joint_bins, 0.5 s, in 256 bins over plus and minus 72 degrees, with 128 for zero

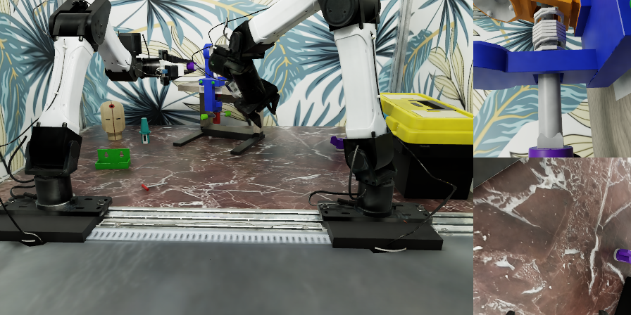R joints 46 104 77 -51 40 5, 336 -109 127, 56 -32 -76, 41 -70 59, 50. L joints -3 124 85 39 63 90, 535 120 240, 39 -92 -1, 0 1 -100, 26. Camera -658 -73 354, 95 4 -32, 4 -100 0

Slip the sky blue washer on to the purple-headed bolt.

108 124 120 123 118 89 135 128 128 128 128 128 128 0
